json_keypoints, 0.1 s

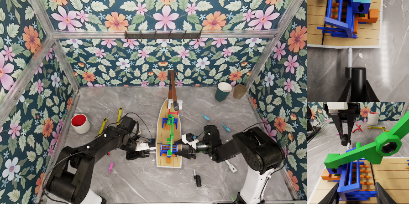R 273 -52 59, 6 97 -25, 100 -6 -2, 55. L 243 117 62, -2 -53 -85, -100 0 2, 22. Camera -107 72 900, 63 -1 -78, -1 -100 0
{"right": {"points": [266.5, -168.0, 89.4, 236.2, -49.8, 59.7, 310.6, -54.5, 58.5]}, "left": {"points": [245.4, 181.3, 163.9, 222.2, 117.3, 62.9, 263.8, 117.4, 61.8]}}

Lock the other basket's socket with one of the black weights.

{"right": {"points": [266.4, -168.0, 89.5, 241.8, -50.1, 59.6, 305.0, -54.2, 58.6]}, "left": {"points": [241.7, 170.1, 177.3, 221.0, 102.2, 79.4, 251.3, 100.1, 79.1]}}
